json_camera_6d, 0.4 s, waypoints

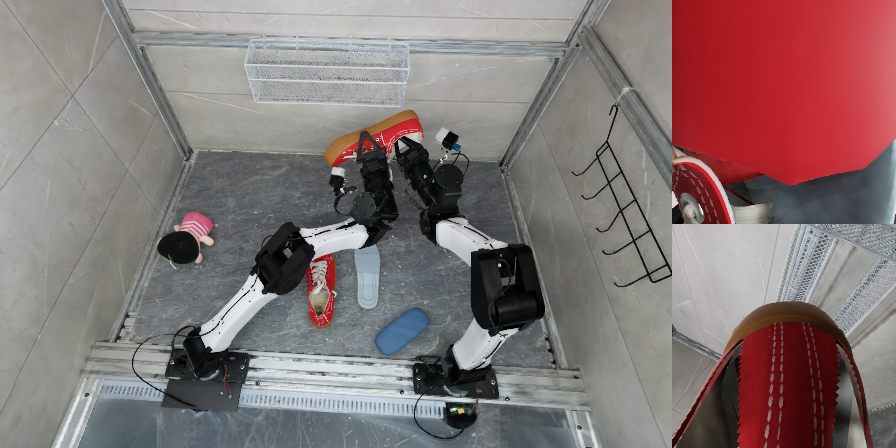R 151 -208 856, -46 -85 26, 24 17 96, 8. L 78 -201 877, -23 -95 19, -20 -15 -97, 86. Camera 938, 0 -56 -83
{"right": {"position": [0.151, -0.208, 0.856], "rotation": [0.856, -0.501, -0.127, 0.240, 0.167, 0.956], "gripper": 0.008}, "left": {"position": [0.078, -0.201, 0.877], "rotation": [-0.952, 0.261, 0.158, -0.201, -0.147, -0.968], "gripper": 0.086}}

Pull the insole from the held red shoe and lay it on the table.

{"right": {"position": [0.150, -0.206, 0.855], "rotation": [0.855, -0.504, -0.124, 0.234, 0.161, 0.959], "gripper": 0.009}, "left": {"position": [0.078, -0.203, 0.877], "rotation": [-0.954, 0.254, 0.159, -0.201, -0.147, -0.969], "gripper": 0.045}}
